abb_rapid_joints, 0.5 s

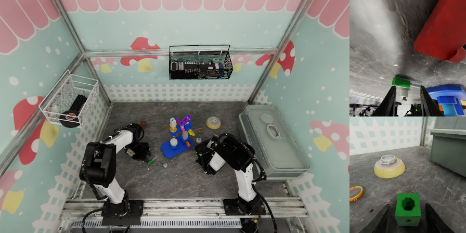R joints 38 121 33 54 67 32, 366 -214 26, 84 -51 -20, -52 -86 1, 51. L joints -8 98 57 -53 23 -82, 255 204 33, -10 -38 -92, 97 -26 0, 33. Camera -115 47 883, 63 -1 -78, -1 -100 0
T_ROB_R: MoveAbsJ [38.2,121.3,32.8,54.1,66.6,32.3], vmax, fine, tool0;
T_ROB_R: g_MoveTo 51.1;
T_ROB_L: MoveAbsJ [-8.4,97.7,56.8,-52.6,23.1,-81.9], vmax, fine, tool0;
T_ROB_L: g_MoveTo 33.5;

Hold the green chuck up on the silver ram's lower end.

T_ROB_R: g_MoveTo 52.4;
T_ROB_L: MoveAbsJ [-8.0,97.1,57.8,-54.1,22.3,-81.4], vmax, fine, tool0;
T_ROB_L: g_MoveTo 33.8;
